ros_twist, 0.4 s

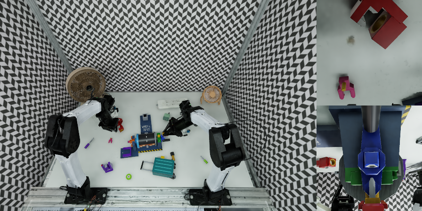R 296 -89 129, -11 76 -64, -99 -14 0, 11. L 341 228 79, -6 -10 -99, -15 -98 11, 28. Camera -114 -60 871, 64 1 -77, 1 -100 -1

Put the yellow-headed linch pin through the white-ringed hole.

right_twist: {linear: {x: -0.001, y: 0.000, z: -0.001}, angular: {x: 0.00, y: 0.00, z: 0.00}}
right_gripper: {position: 0.000}
left_twist: {linear: {x: -0.006, y: 0.023, z: -0.001}, angular: {x: 0.13, y: 0.08, z: 0.08}}
left_gripper: {position: 0.028}
